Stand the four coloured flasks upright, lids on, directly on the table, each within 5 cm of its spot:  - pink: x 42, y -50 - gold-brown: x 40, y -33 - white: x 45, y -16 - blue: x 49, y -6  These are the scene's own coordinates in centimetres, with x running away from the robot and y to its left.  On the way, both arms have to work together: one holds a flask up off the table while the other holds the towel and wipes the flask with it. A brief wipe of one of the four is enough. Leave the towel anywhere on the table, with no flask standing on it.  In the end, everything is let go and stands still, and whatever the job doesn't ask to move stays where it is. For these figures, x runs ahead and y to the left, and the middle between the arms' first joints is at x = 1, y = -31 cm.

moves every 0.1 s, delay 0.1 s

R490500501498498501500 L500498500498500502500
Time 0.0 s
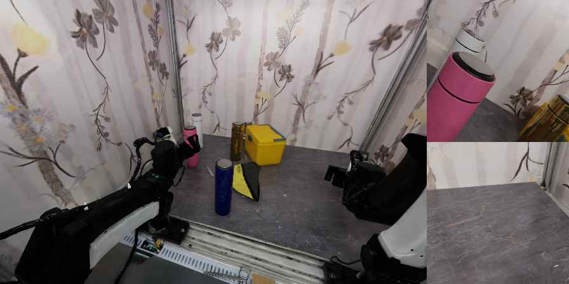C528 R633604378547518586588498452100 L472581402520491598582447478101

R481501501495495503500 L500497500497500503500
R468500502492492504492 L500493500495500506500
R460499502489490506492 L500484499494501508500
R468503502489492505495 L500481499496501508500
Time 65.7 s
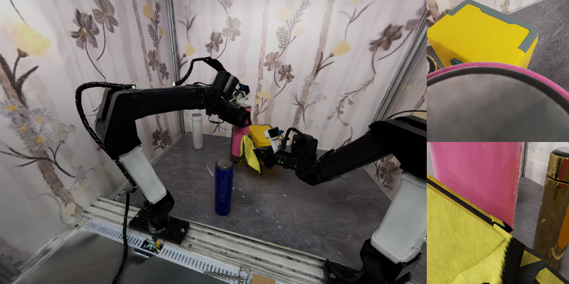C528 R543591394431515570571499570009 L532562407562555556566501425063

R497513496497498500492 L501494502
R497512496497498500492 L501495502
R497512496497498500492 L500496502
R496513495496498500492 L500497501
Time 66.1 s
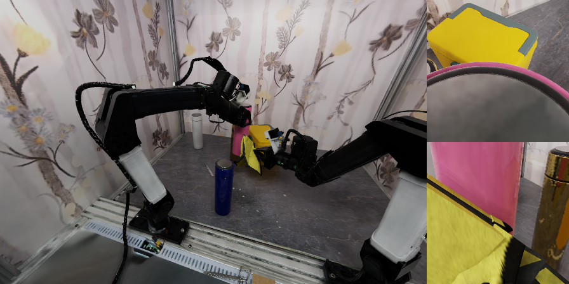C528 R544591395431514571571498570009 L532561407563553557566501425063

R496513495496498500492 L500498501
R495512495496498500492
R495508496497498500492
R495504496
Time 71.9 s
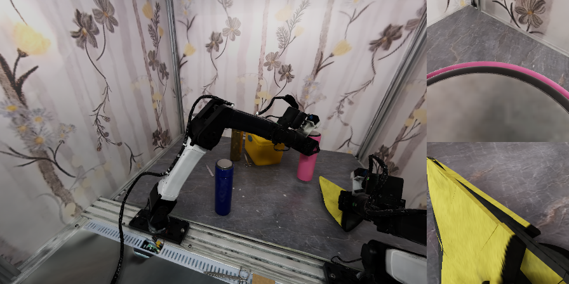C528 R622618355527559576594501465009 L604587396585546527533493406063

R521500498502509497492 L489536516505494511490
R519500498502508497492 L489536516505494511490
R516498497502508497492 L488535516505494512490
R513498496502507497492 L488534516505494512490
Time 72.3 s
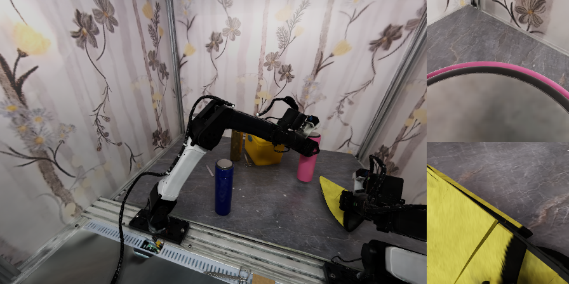C528 R624620355530559575593501463009 L604588396585546527533493406063

R512497496502506497492 L488532516505494512490
R512497496502506497492 L488532516505494512490
R512497496502506497492 L488532516505494512490
R512497496501506498492 L488530515505494511490
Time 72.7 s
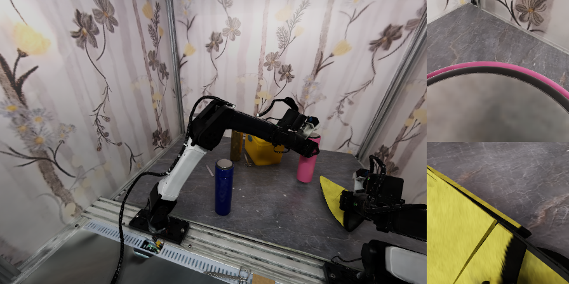C528 R624620355530559575593501462009 L604589396584546527534494406063

R511497496501506498492 L489524513504495510490
R508497497501504498492 L491515510503496507490
R505498499 L495505506502497504490
R502499499 L496502503501498503490
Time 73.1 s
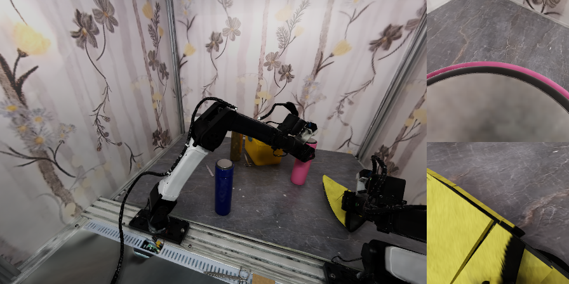C528 R627619354534558574591500458009 L602596398580551531537499407063

R501499500 L497502501
L498502500
L498502499
L498502500
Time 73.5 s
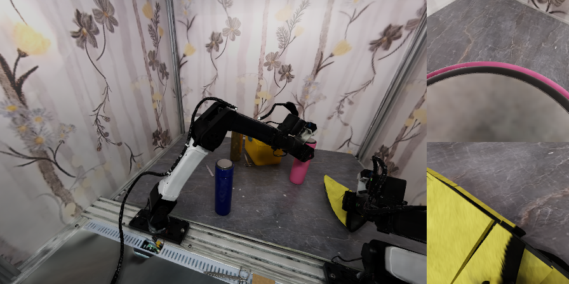C528 R627619354535557574590499457009 L602596398579551533538501407063

L498501500
L499502499
L499502499
L499501499
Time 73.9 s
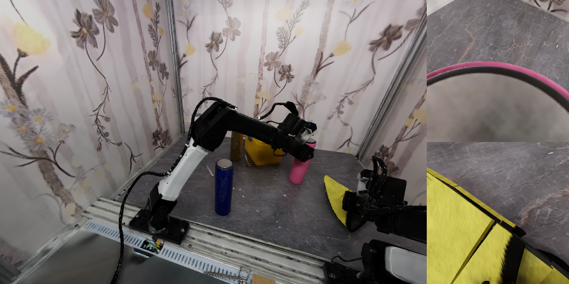C528 R627619354535557574590499457009 L602596399579552533538501408063

hold
L499501499
L499502499
R499500501500500500540 L500501499499500500532
R499500501500500500540 L500501499499500500532
R499500501500500500531 L500501499499501500527
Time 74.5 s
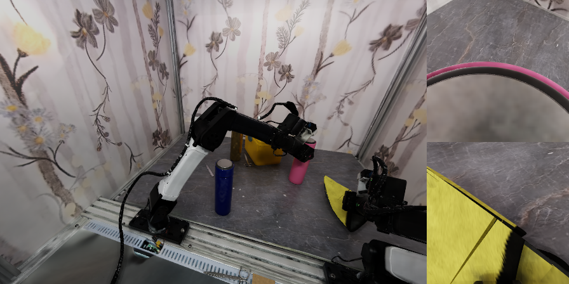C528 R627619354535557574590499457033 L601597398578553533538501408079

R500500500 L502496500
L503494500500500497500
L503494501501500497500
L503494501501500497500
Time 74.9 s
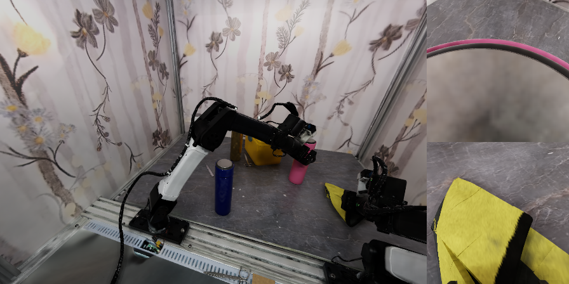C528 R627619354535557574590499457049 L601598398577555533538501408093

L503494501501500497500
R499496497 L495486498500500499500
R497493494 L487479494499500501500
R495489490 L478469491498500503500
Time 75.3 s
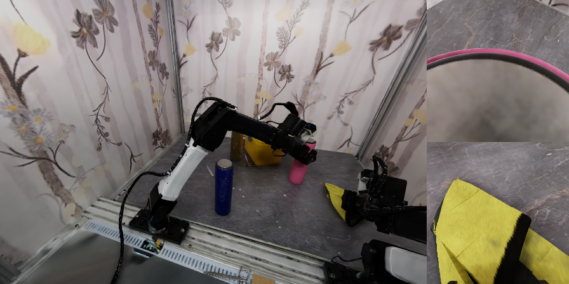C528 R627618354536556574590499457049 L601597398577554533538501408093

R493489486497500502500 L469458487497500505500
R492491484495500503500 L465454486497500506500
R491489483493500504500 L463457486497500507506
R490489482491499505500 L462463486496500508506
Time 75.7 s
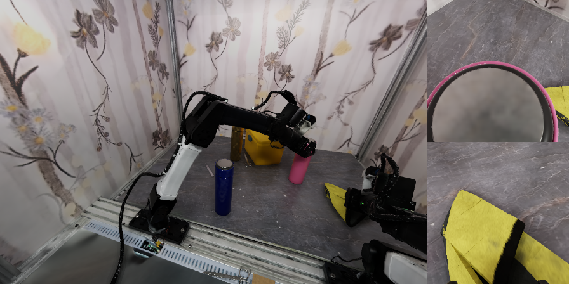C528 R626612351537553576590499457049 L595586396576556532538501408094

R490488481489499505500 L461466487496500509500
R492496484490499505500 L470475491497500507500
R491494484488499506500 L465475498497498506500
R491491484485499507500 L460477503497496506500
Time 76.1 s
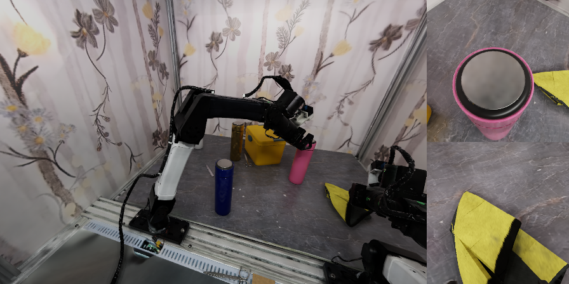C528 R625606348536557574590499457049 L587577393573562531538501408099

R491482484485499507500 L453477506497495506500
R492482486486499507500 L450479512498494504500
R491489484485499507500 L449486515499493503500
R491494483484499508500 L449497517498492504500
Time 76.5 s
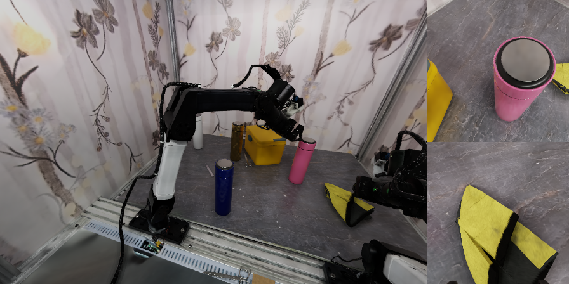C528 R623598346533565568590499457049 L575570397569564534544501410099

R492499486487499506500 L464505510498494504500
R493501489492499505500 L466507511498494504500
R494505490494499503500 L464505513499493503500
R495504493496499502500 L457503518499492502500
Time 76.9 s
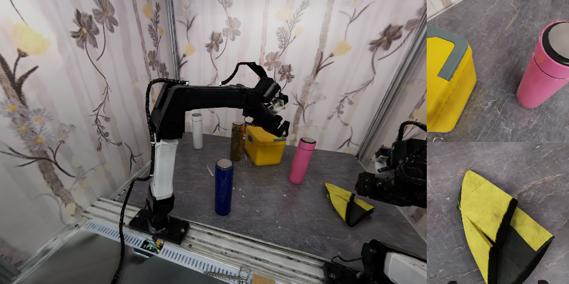C528 R622597344530573562590499457049 L565571402565566538550501414099

R497501495497499502500 L465497515500493501500
R497500496 L466495515500493500500
R497499497 L466496514500493500500
R498498499 L460500517500491501500
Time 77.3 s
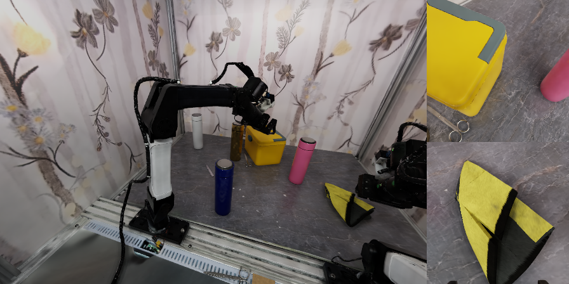C528 R622598342530575560590499457049 L554571409561566544558500418099

L469499514500493500500
L469497514501493500500
L467498515501492500500
L460499518501490500500
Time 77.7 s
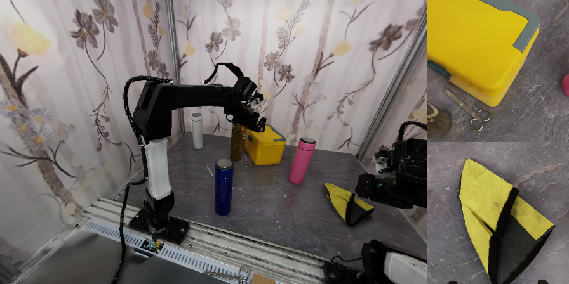C528 R621597342529575559590499457049 L545572414557567548564500423099

L468497514501492500500
L470496514501492500500
L472497513501493500500
L469499514501492500500
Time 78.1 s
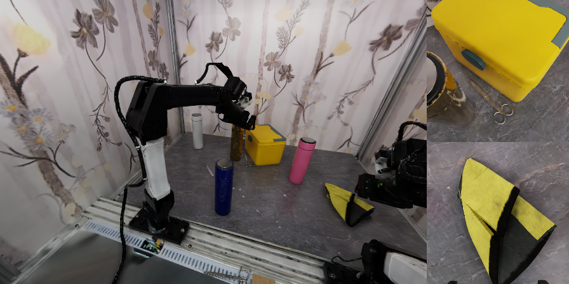C528 R621597342528575559590500457049 L535572421552567553571500430099

L469499514501492500500
L475498510501494500500
L481497506501495500500
L484497504501496500500
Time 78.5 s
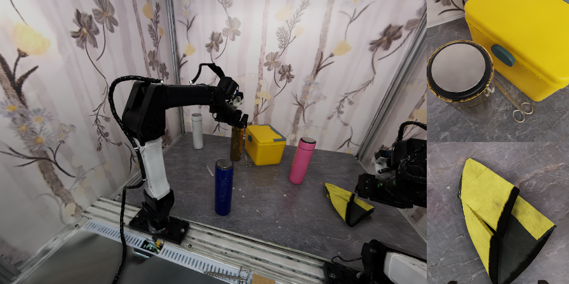C528 R621597342528575559590499457049 L527573426547567557577500436099

L485498503501497500500
L486498502501497500500
L487498502
L488497502501497500500
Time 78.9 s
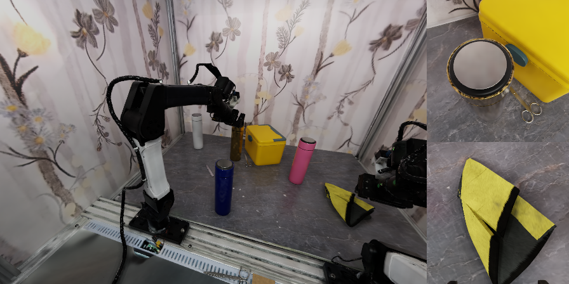C528 R621597342528575559590499457049 L523573428545567559579500439099

L488497502
L490497500
L492497498
L494497497
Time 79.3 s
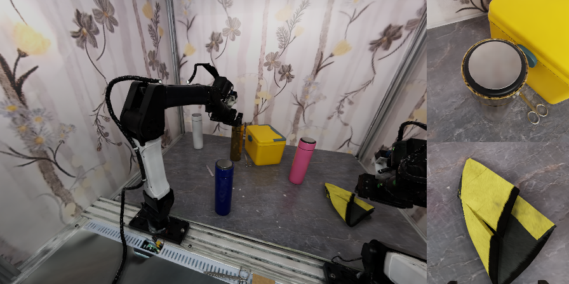C528 R621597342528575559590499457049 L521573430544567560580500441099

L495497496
L495497496
L495497496
L496497497
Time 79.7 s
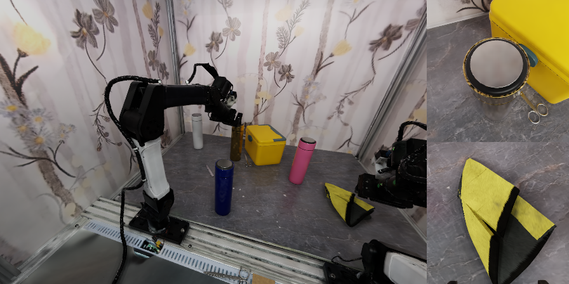C528 R621597342528575559590499457049 L521573429544567560581500441099

L497499498
L499502499
L499503500
hold
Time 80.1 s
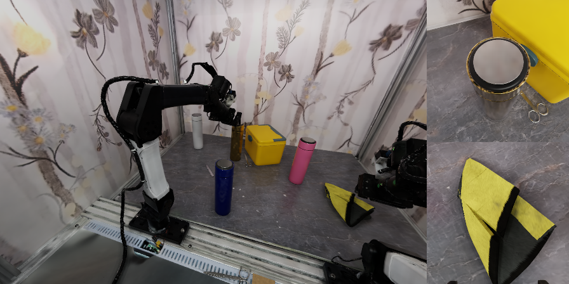C528 R621597342528575559590499457049 L520572429544566561581500441099

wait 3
L504507504501500500500
L508513508502500499500
L514524516504500498500
L519532522505500497500
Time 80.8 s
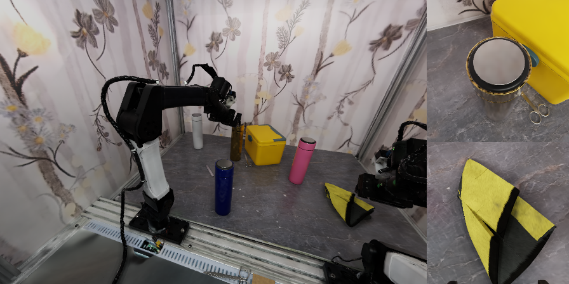C528 R621597342529575559590499457049 L520573429545565561581501441099

L518528521504500497500
L520529523505500497500
L521526525507500495500
L519520522507500495500
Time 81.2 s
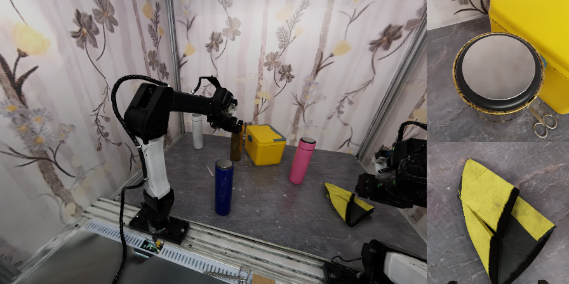C528 R621597342529575559590499457049 L524583434546563563580501440099

L518525522506499496500
L519524522506499496500
L519523523507499496500
L517525522506499496500
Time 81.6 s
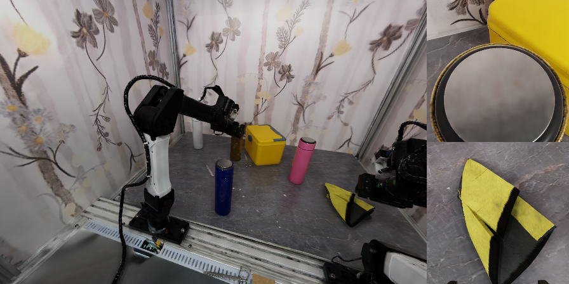C528 R621597342529575559590499457049 L528590440548558566580501440099

L513520516504499497500
L511513512504499497500
L508507508503499498500
L506506505
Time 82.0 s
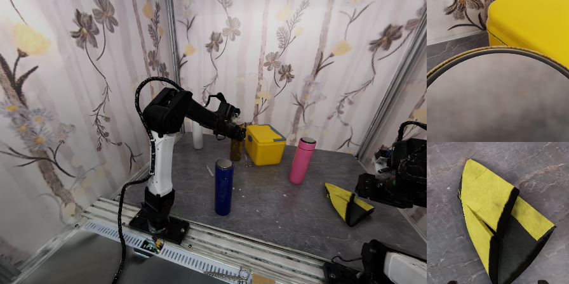C528 R621597342529575559590499457049 L531594444550554568580501440099

L504508503
L503511502
L503512502
L503512502
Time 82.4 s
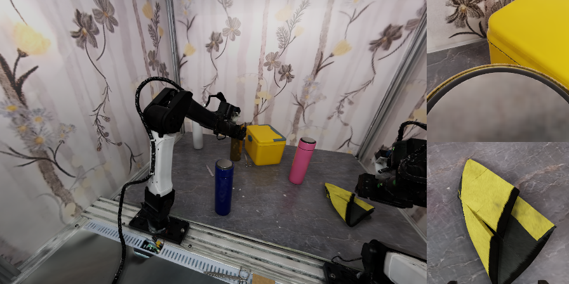C528 R621597342529575559590499457049 L532593445551551569580501441099

L502511501499500501460
L502507500499500501460
L502501499500500500460
L501501499500500500460
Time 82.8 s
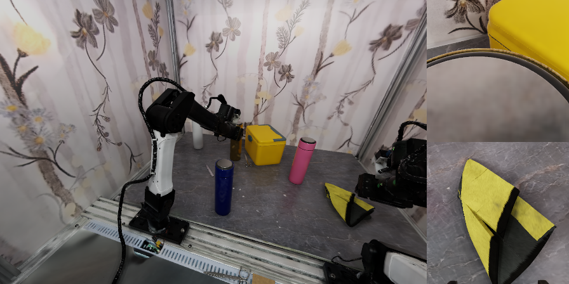C528 R621597342529575559590499457049 L532596446550552569581501441063

L501501499500500500460
L501500500500500500460
L500496500
L501490500
L501482500
L501474500
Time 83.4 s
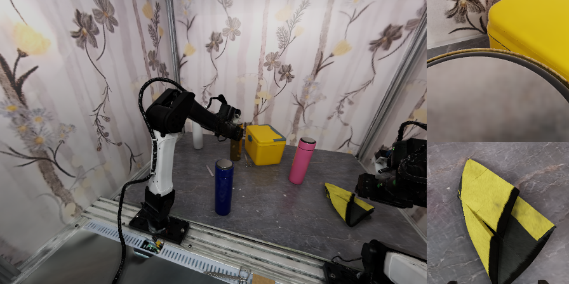C528 R621597342529575559590499457049 L532596446549553569581502441063

L501467500
L501460501
L501460501502500497490
L502461502504500496490
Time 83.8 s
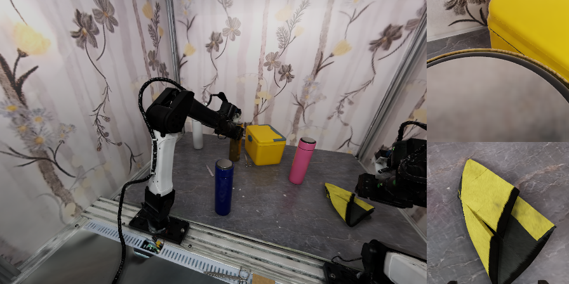C528 R621597342529575559590499457049 L532596445547558567581502441063

L503463502505501495490
L503462503506501495490
L504461503507501494490
L503461504507500494490
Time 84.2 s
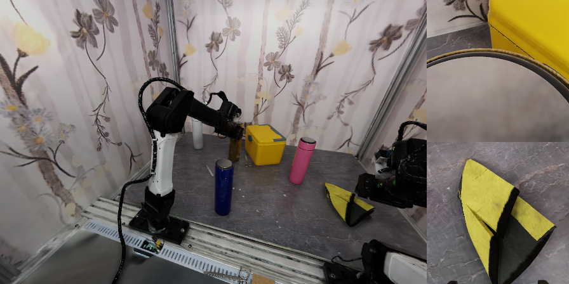C528 R621597342529575559590499457049 L531596445546559566581502441063

L503463504507500494490
L502468503506500495490
L502479502504500497490
L501493501
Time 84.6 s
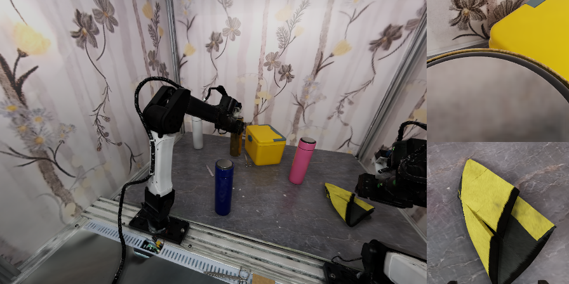C528 R621597342529575559590499457049 L532587446549554569581502441063

L500504500
L500507500
L500507500
L500507500
L500507500
L500507500
L500507500
L500507500
L500507500
L502505488499502500490
L504504477499504500490
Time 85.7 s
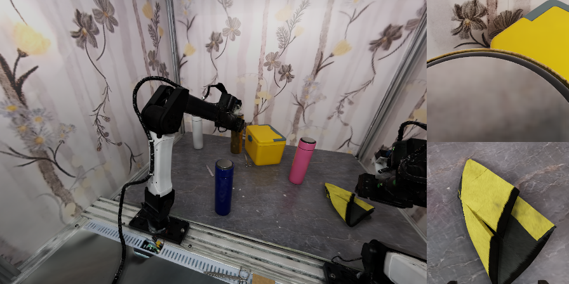C528 R621597342529575559590499457049 L532585446549552570581502441063

L506502463499506500490
L508491454501508499490
L508478454503508497490
L508475455504508496490
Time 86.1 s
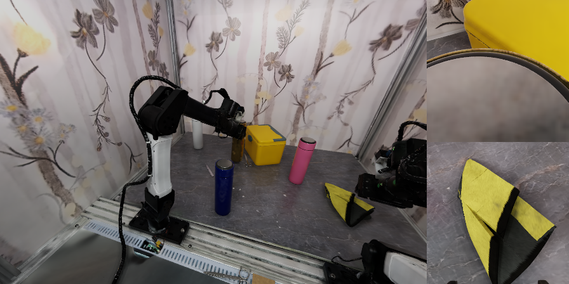C528 R621597342529575559590499457049 L534590435552556564577502436063

L506480455503509497490
L506488453501509498490
L508492453500510499490
L511492453500510499490
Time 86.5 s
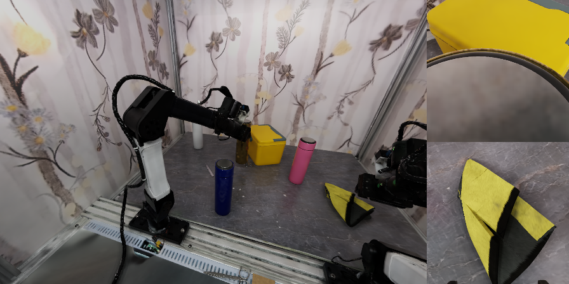C528 R621597342529575559590499457049 L538585422559553560571502429063

L512492454500511499490
L520494461500511500490
L528496469500510500490
L531498477500509500490
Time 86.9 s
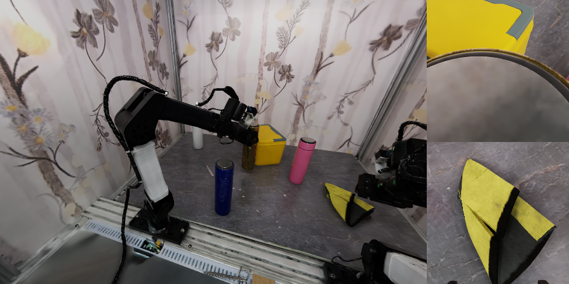C528 R621597342529575559590499457049 L544583408567553553562501421063

L536503491500507500490
L536507504500504500490
L534508510
L525501508502501497490
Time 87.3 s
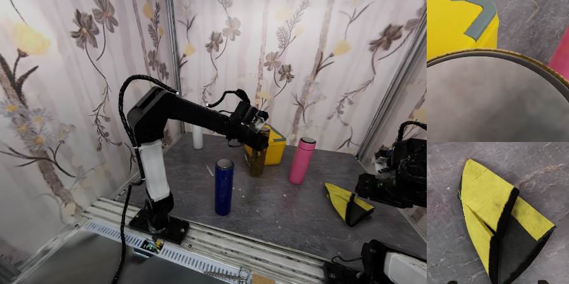C528 R621597342529575559590499457049 L554587404569556547555501417063

L518499506503501496490
L514498505503501495490
L513501505503501495490
L511505505502500496490
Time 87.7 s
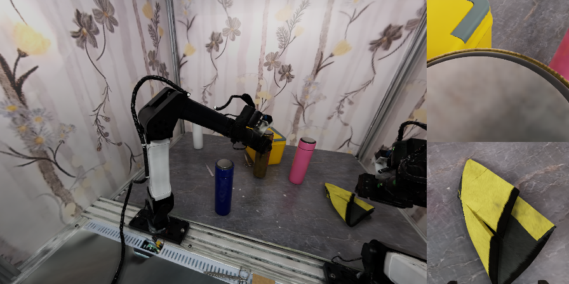C528 R621597342529575559590499457049 L558591405569556546554501416063

L509507503502500497490
L506505502
L504506500
L503509500
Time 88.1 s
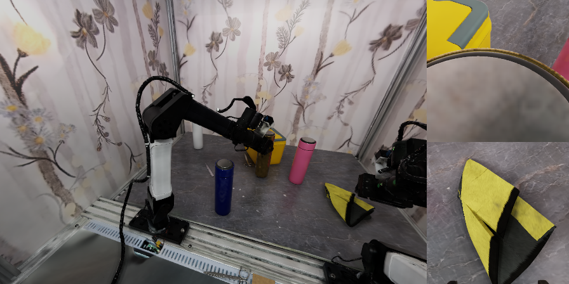C528 R621597342529575559590499457049 L560592407571554546554501416063

L502512499
L502515499
L502512499
L502508499
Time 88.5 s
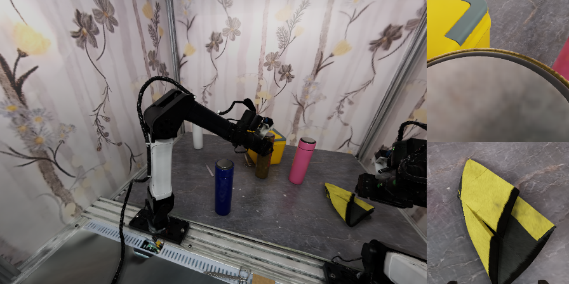C528 R621597342529575559590499457049 L560594406571553546554501416063

L502504500
L502503500
L501504499
L501504499
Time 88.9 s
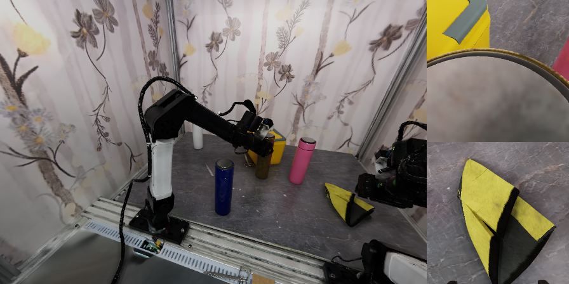C528 R621597342529575559590499457050 L561595407571553546554501416063

L501504499
L501503500
hold
hold
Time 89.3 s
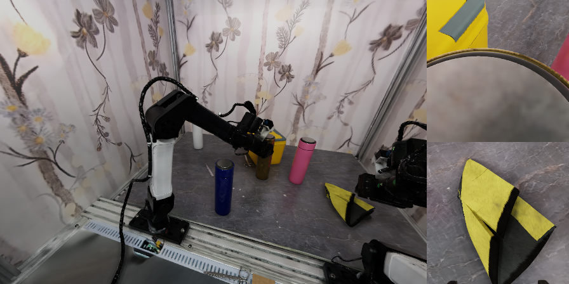C528 R621597342529575559590499457050 L561596406571553546554501416063

hold
hold
L499500500500500501531
L499500500500500501531
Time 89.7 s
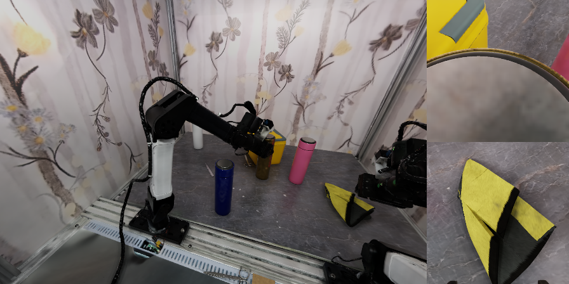C528 R621597342529575559590499457050 L561596406572552546554501416064

L499500500500500501527
L498504499
L497505499
L497505499
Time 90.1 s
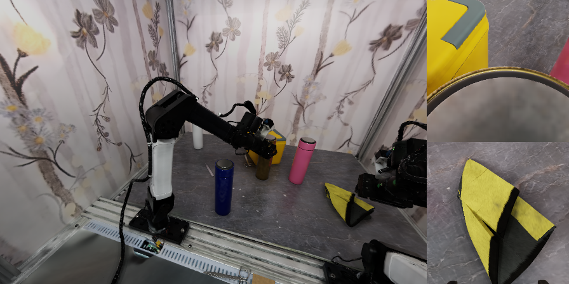C528 R621597342529575559590499457050 L562595407572551547554501416093

L498505499
L491496494498500504500
L485485491497500505500
L474467484496500506505
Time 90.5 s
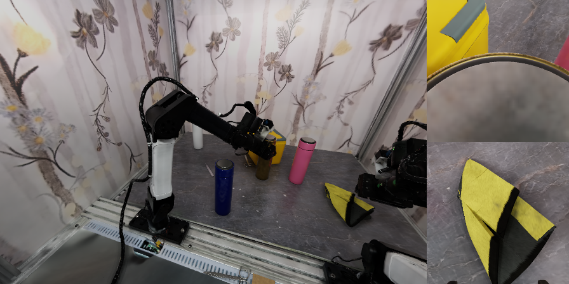C528 R621597342529575559590499457050 L560596406571554546554501416093

L467446479497500505505
L461434477496500505505
L457437476495500507500
L453458485494497509500
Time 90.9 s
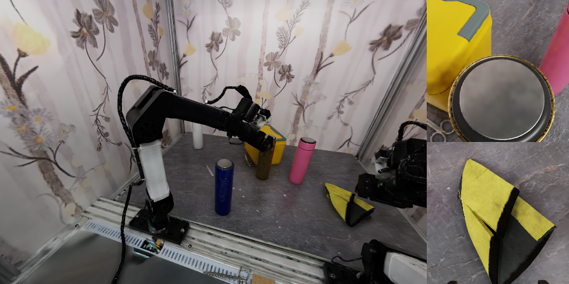C528 R621597342529575559590499457050 L552580401568557545554501416099

L451479495493494510500
L450493502492493510500
L452499514493490508500
L456497520496489504500
